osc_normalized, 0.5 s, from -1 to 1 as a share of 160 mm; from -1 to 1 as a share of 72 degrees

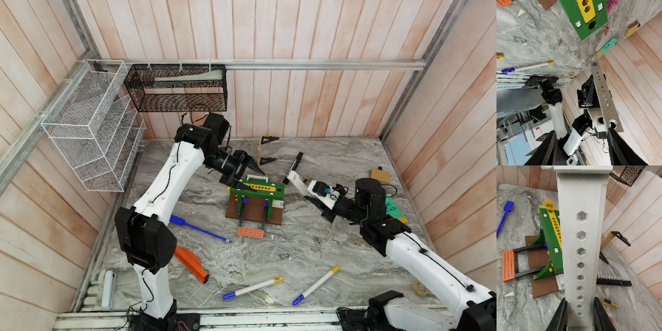R 314 -130 206, 64 68 -37, 77 -51 39, 24. L 314 36 279, -14 -79 -59, 76 -47 45, 49. Camera -123 71 887, 63 -2 -78, -2 -100 0

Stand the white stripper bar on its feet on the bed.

[-0.077, 0.372, 0.056, 0.026, -0.026, 0.116, 1.00, -0.016, -0.029, -0.003, -0.025, 0.020, 0.007, -0.06]
